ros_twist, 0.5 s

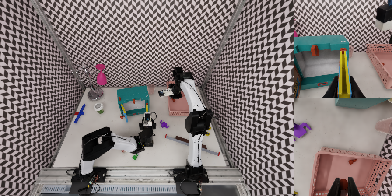R 453 -216 201, 25 18 -95, 93 22 28, 14. L 313 -46 186, 100 4 1, 4 -100 0, 14. Camera -119 -55 878, 64 1 -77, 0 -100 -1

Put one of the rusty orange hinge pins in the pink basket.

right_twist: {linear: {x: 0.024, y: -0.053, z: -0.100}, angular: {x: -0.24, y: 0.21, z: 0.32}}
right_gripper: {position: 0.010}
left_twist: {linear: {x: 0.000, y: 0.000, z: 0.000}, angular: {x: 0.00, y: 0.00, z: 0.00}}
left_gripper: {position: 0.000}
